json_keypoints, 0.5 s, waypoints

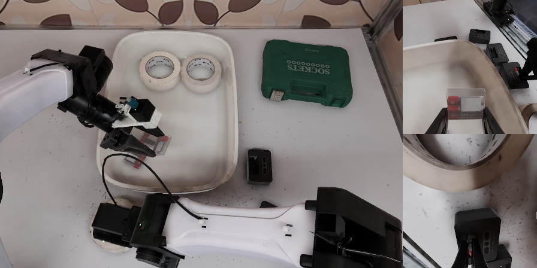R 124 35 42, 15 -4 -99, 92 -35 15, 3. L 299 67 128, -29 -78 -55, -94 35 0, 41. Camera 0 2 729, 47 -5 -88, -4 -100 4
{"right": {"points": [106.4, 39.1, 160.1, 113.9, 38.9, 39.7, 135.1, 30.7, 43.3]}, "left": {"points": [333.4, 160.9, 194.4, 270.4, 77.4, 128.0, 327.9, 56.3, 128.3]}}

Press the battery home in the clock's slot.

{"right": {"points": [104.3, 33.3, 129.3, 104.0, 15.6, 10.1, 124.9, 8.0, 13.3]}, "left": {"points": [333.4, 160.9, 194.3, 277.8, 74.7, 128.0, 320.1, 59.1, 128.2]}}
